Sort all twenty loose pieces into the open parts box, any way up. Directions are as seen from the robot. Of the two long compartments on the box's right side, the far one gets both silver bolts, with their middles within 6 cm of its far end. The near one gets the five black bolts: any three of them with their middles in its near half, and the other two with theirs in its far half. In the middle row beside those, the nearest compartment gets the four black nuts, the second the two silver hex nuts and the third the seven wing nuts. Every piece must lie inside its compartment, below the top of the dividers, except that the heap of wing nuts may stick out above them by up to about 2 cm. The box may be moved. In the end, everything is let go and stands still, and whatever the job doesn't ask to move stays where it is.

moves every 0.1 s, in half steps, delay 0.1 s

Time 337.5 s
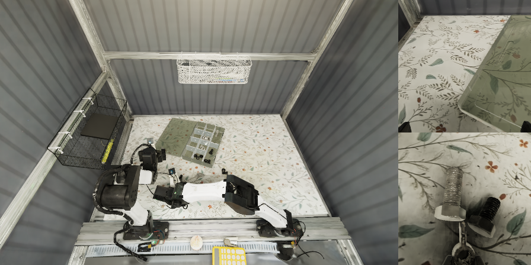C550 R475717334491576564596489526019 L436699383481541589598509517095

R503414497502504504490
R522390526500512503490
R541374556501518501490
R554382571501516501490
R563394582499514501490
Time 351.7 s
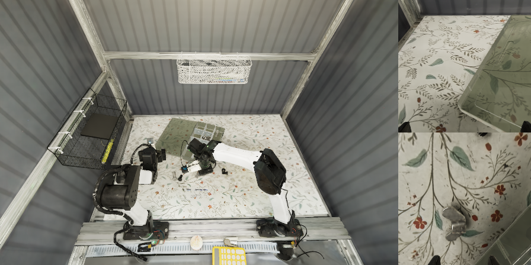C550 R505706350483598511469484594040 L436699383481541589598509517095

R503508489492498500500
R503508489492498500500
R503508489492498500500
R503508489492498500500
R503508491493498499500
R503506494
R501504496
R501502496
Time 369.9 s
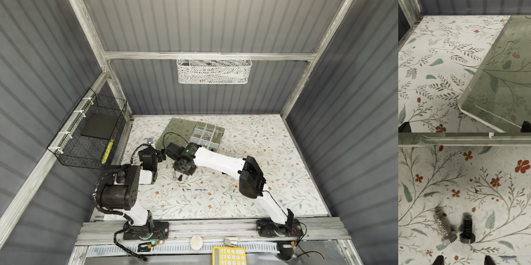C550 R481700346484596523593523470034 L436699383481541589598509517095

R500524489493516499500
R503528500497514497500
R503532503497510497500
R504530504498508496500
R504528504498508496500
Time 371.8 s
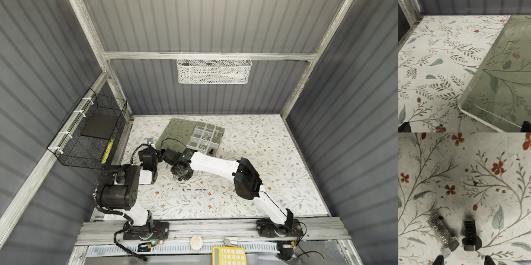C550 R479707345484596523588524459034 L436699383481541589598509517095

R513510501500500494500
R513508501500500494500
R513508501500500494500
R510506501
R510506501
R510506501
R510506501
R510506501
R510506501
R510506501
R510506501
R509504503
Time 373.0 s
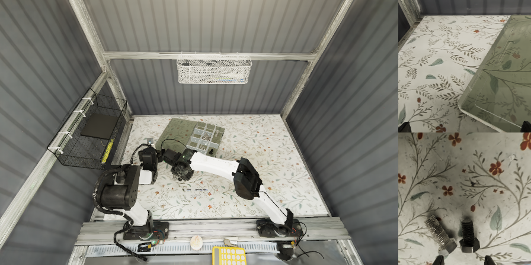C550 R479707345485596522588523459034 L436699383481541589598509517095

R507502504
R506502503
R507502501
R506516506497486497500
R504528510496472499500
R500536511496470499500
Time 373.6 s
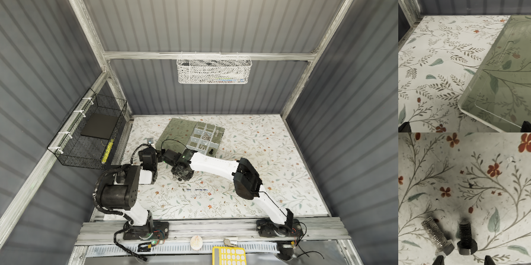C550 R480708345486596522590522461034 L436699383481541589598509517095

R493536513496474502500
R489530512497480506500
R487524507497484506500
R489520503497490506500
R485516505499494504500
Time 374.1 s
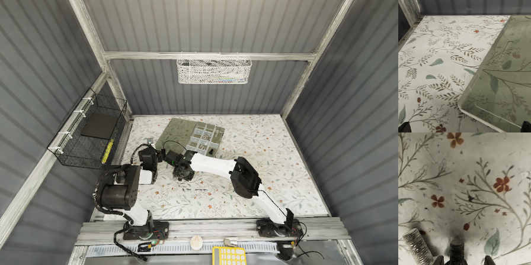C550 R480715346485597520594520473034 L436699383481541589598509517095

R486518503499498504500
R487520502500500503500
R489512503
R490504504
R493502504
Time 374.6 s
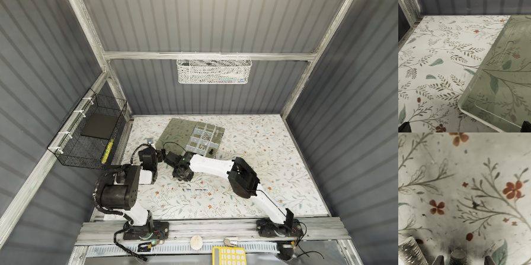C550 R479718346485597520594520474034 L436699383481541589598509517095

R493500504
R493500504
R493500504
R493502504
R493502504
R493500504
R493502504500502503475
R493502504500502503475
R494500506500502503487
R496502504
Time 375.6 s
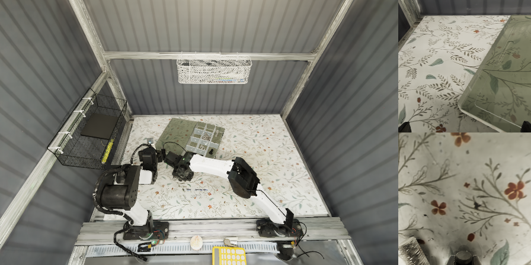C550 R479718347485597520594520473014 L436699383481541589598509517095

R496500504
R496502504
R503456511500502503487
R510410518503504503490
R530382535504504498490
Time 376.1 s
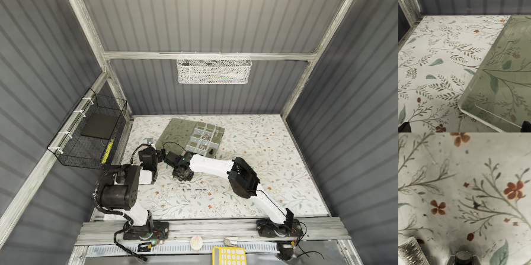C550 R480717346486597520594520473013 L436699383481541589598509517095

R546364550506500497490
R568380562506500494490
R579394565504502493490
R579402559504500493490
R550414537
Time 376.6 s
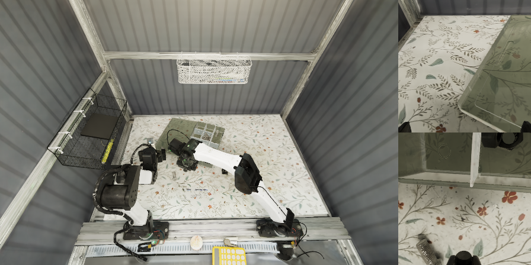C550 R488704356491598520595514471013 L436699383481541589598509517095

R549428539504496498490
R555440547504498496490
R563446555503498494490
R569444566504500496490
R575452569506500494490
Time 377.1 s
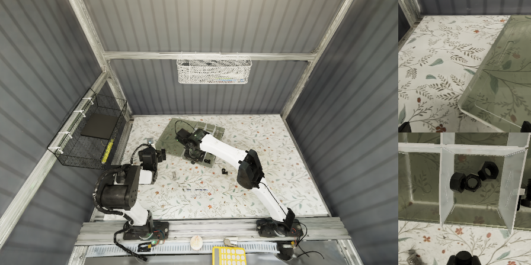C550 R498699365497598520595509470013 L436699383481541589598509517095

R575458566504500493490
R550464543504498496490
R546468544504498496490
R553480548503498494490
R562482557503498494490
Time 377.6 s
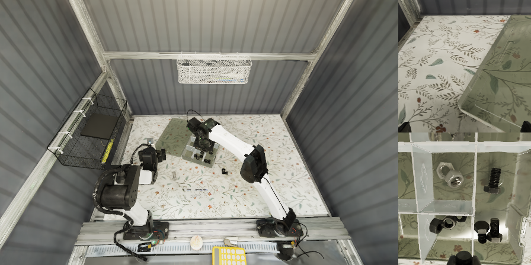C550 R511695377501598522594506468013 L436699383481541589598509517095

R551486546
R551494554504500496490
R545500560507498496490
R542502566510498498490
R541524550505498491490
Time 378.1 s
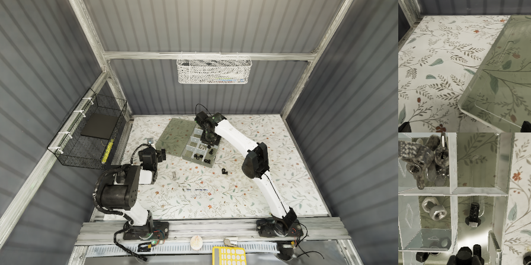C550 R521695386505597523594503467013 L436699383481541589598509517095

R540538539503500489490
R529536525500500489490
R514518514504500496490
R506492511511500503490
R502494507510500504490
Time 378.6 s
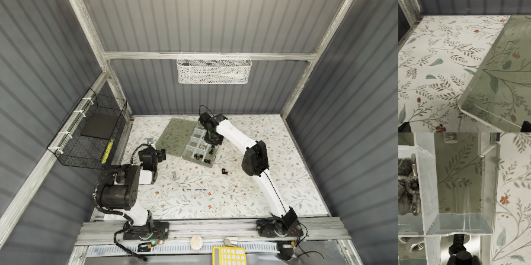C550 R527703391511597521594497466013 L436699383481541589598509517095

R496482510513500507490
R489470517514502508490
R489468514513502510490
R489470512511502508490
R492476506509502505490
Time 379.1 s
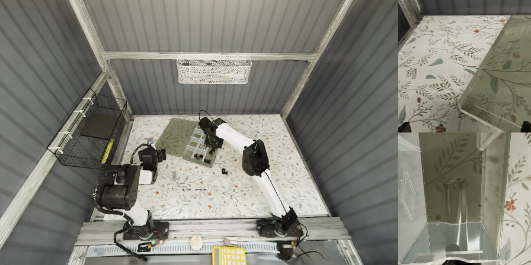C550 R528710391513597521594495466013 L436699383481541589598509517095

R492474506509502505490
R492476506509502505490
R492482503506502506490
R492482500506502506490
R490476502506502506490
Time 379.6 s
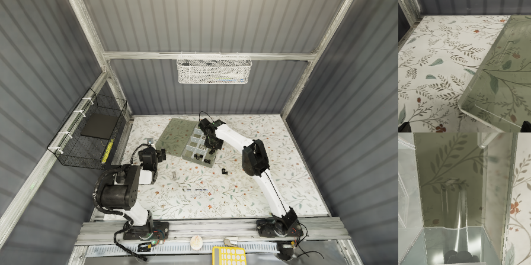C550 R528712391513597521594495466013 L436699383481541589598509517095

R490474502506500506490
R490468504506500506490
R489470503506500506490
R490468504506500506490
R490468504507500507490
R489468506507500507490
R490468504506500506490
R489468503506500506490
R490468504506500506490
R489468506507500507490
R489468506507500507490
R489468506507500507490
R489468503506500506490
R489468503506500506490
R489468503506500506490
R490468504506500506490
R489468506507500507490
R489468506507500507490
R489468506507500507490
R490468504506500506490
R490468504506500506490
R490468504506500506490
R490468504506500506490
R489468506507500507490
R490470504506500506490
R490470504506500506490
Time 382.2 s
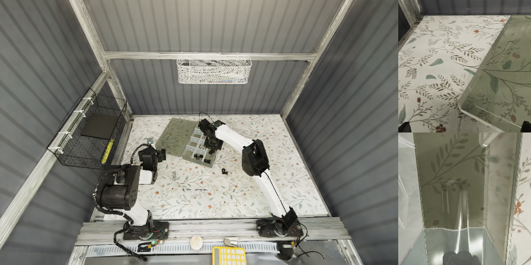C550 R528713390513597521594495465013 L436699383481541589598509517095

R493470504506502506490
R492470506506502506514
R492470506506500506513
R492470506506500506511
R493472504506500506500
R493474504506500506500
R493474504506500506500
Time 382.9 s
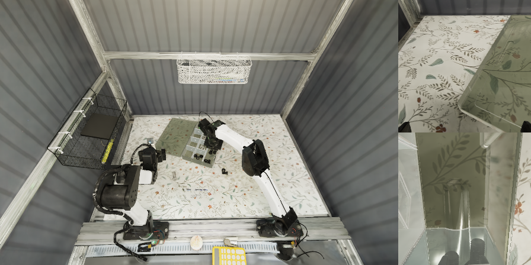C550 R528713391513597521594495465025 L436699383481541589598509517095

R494430500509494505500
R497386497511490505500
R483376483520482508500
R470384471524478509500
R461414449524480507507
R451444442521482507507
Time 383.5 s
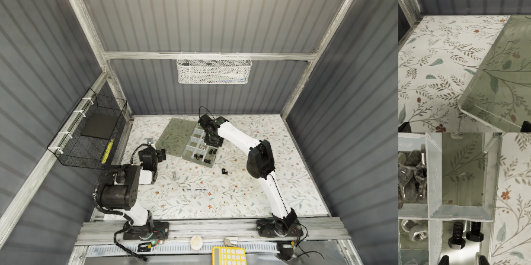C550 R525698387508595529596501471027 L436699383481541589598509517095

R449464440520486505500
R451470442519490507510
R451464445521492507510
R448458445523492508505
R462464464519496507500
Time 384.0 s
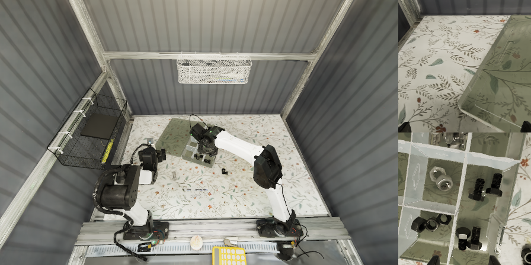C550 R515694372503593538599503484041 L436699383481541589598509517095

R464468463517496508509
R464472460517496505509
R461474446518494504505
R464472457517494505500
R462474456516494507509
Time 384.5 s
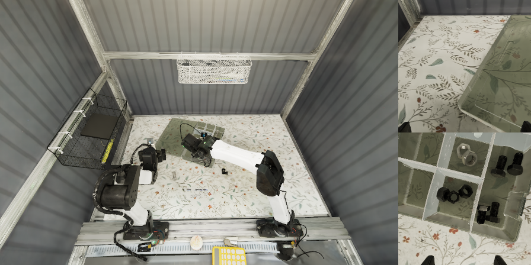C550 R505691361499589545600505492050 L436699383481541589598509517095

R465474458519496507509
R458476449520496505505
R467478460516496504500
R459484458517496505505
R457490464516498504500
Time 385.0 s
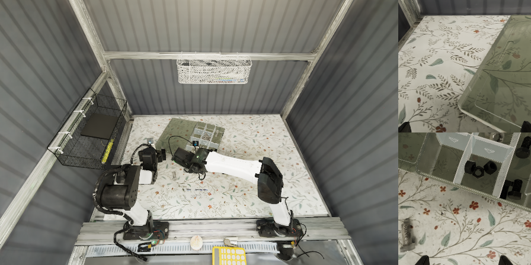C550 R496690349495586551600506500060 L436699383481541589598509517095

R448496459518496504500
R451502464514496503500
R448512462516496501500
R447520463517498500500
R442522456518496498500
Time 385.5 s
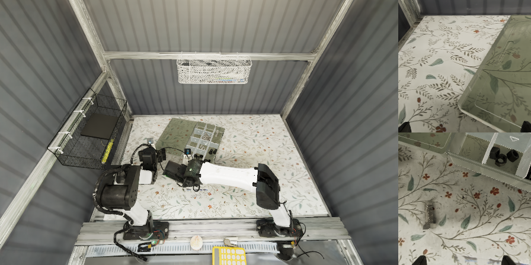C550 R488689339491582557600507506063 L436699383481541589598509517095

R453518466516496501500
R451526473517494500500
R450534480520494497500
R449540484521492495500
R462554502521490490500
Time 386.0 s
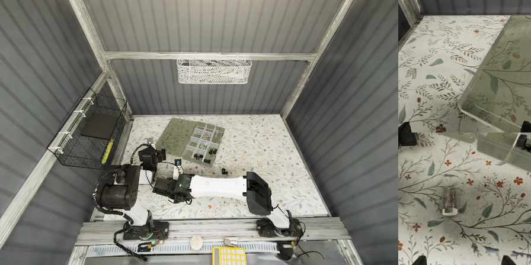C550 R478694331488577563599505513063 L436699383481541589598509517095

R482554524521488487500
R493548545522490485500
R500548547518492484500
R502544544517494485500
R501542534513498493500
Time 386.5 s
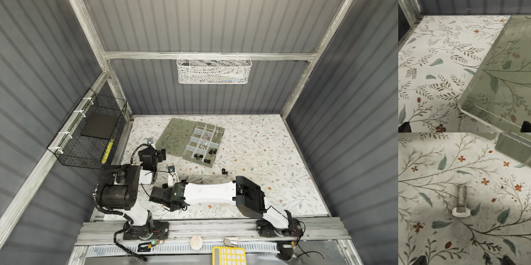C550 R473701331487572569598497522063 L436699383481541589598509517095

R498538523511500497500
R493534516507502501500
R495536514507502501500
R496536513507504501500
R496538513507504501500
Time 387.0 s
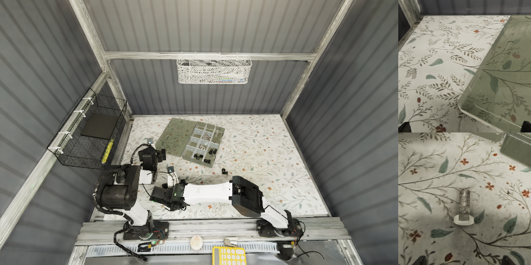C550 R472705333486569571597497522063 L436699383481541589598509517095

R496538513506504503500
R502532513504504501500
R505526513
R506520511
R506520511504504498500
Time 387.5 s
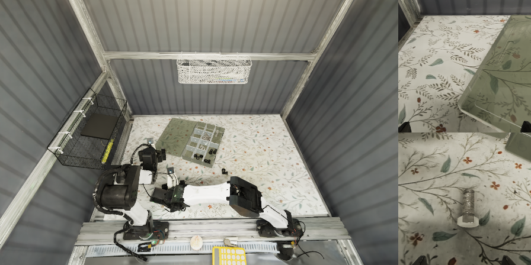C550 R470707334484568572598500522063 L436699383481541589598509517095

R509520511504504496500
R509522511504504496500
R509522511504504496500
R509522511504504496500
R509522511504504496500
R507522510504504496500
R507520510
R507512507
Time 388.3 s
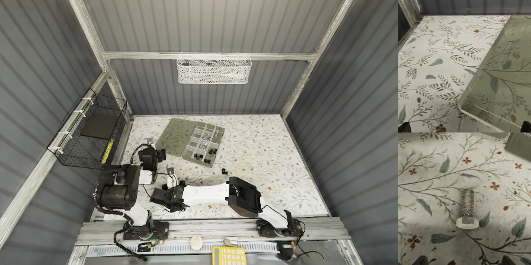C550 R471709334485567573598498522063 L436699383481541589598509517095

R504504507
R503502506
R503502506
R503502506
R503502506
R503502506
R503502506
R503502503
R501504501
R503504500
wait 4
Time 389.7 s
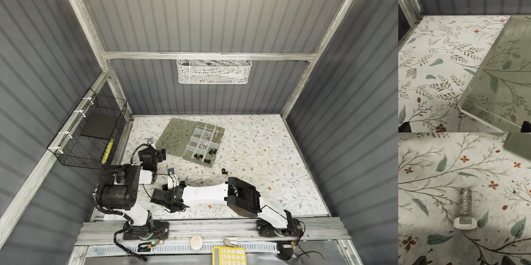C550 R471710334486567573598498521063 L436699383481541589598509517095

R495502520500504503500
R495502520
R493500516
R490494510
R487486505
R486484503
R489486503
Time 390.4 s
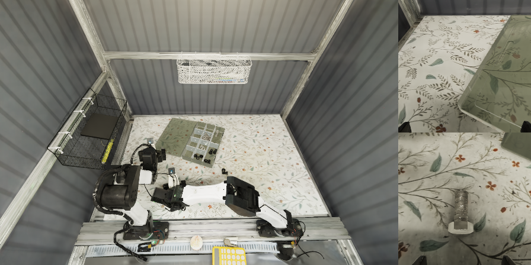C550 R472712336488567573598497519063 L436699383481541589598509517095

R489486503
R489488503
R489488503
R489488503
R489488503
R489488503
R492488503
R494494503
R499498501
hold
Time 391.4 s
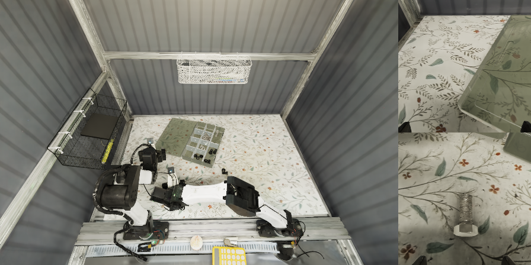C550 R470710336486566574598499519063 L436699383481541589598509517095

hold
hold
R500500500
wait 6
L479500499500494500500
L457500495500488500500
L443500493500484500500
L439500491500482500500
L447500491500484500500
L457500492500488500500
L464500494500490500500
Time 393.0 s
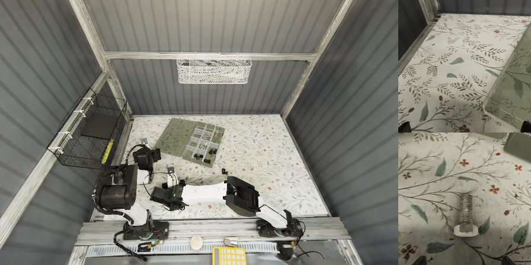C550 R470710336486566574598499519063 L427699382473541587596509526095

L470500494500492500500
L474500495500492500500
L477500495500494500500
L477500495500494500500
L474500495500492500500
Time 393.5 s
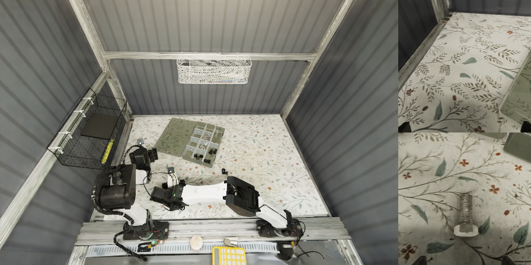C550 R470710336486566574598499519063 L422699381469541586595509530095

L477500495500494500500
L484500496
L489500497
L493500499
L496500499
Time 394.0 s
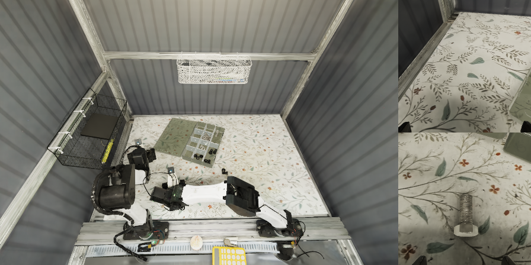C550 R470710336486566574598499519063 L420699380466541585594509533095

L496500499
L496500499
L496500499
L496500499
L496500499
L496500499
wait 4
R495504514497498500500
R486508529
R487514540
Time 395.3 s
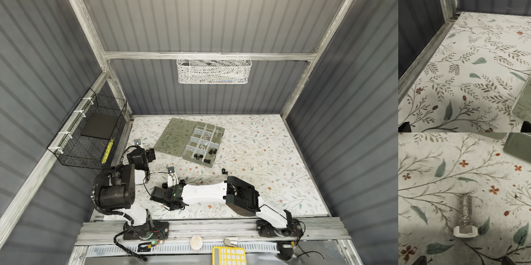C550 R470710337487566574598499519063 L419699380466541585594509534095

R484518540
R488522530494494497500
R485518519494492497500
R485516505496492499500
R486516495499494499500
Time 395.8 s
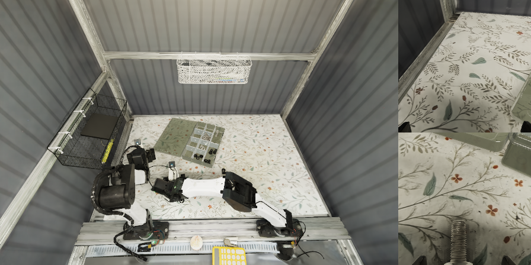C550 R470713345488567574599499517063 L419699380466541585594509533095

R488520489
R491524489
R496526490501498499500
R497524492
R498522490
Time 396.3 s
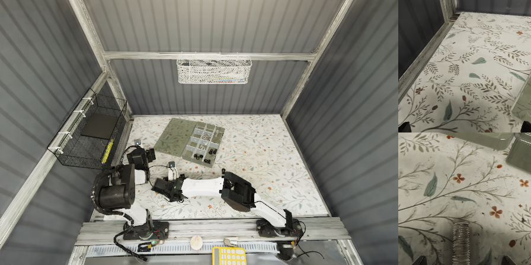C550 R470714346488566574599499517063 L419699380466541585594509533095

R501520490
R501516490
R501516490
R503516489
R503516489
R503516489
R501514490
